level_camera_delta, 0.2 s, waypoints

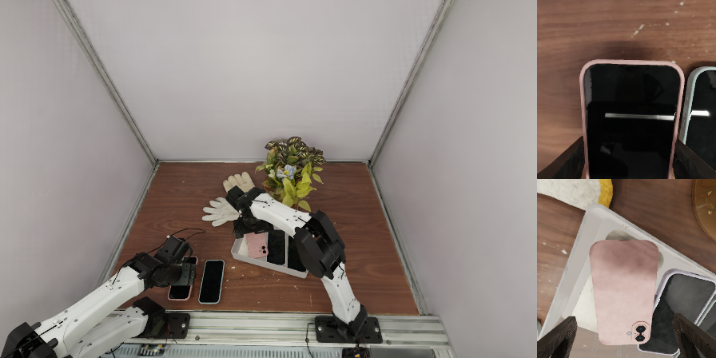R -71 801 418, -1 99 12, 98 -2 22, 88. L -322 834 265, 0 97 23, 100 0 0, 74. Camera 880, -2 76 65, 100 2 0

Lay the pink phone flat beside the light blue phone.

R499515502500500501499 L500509500500500500459
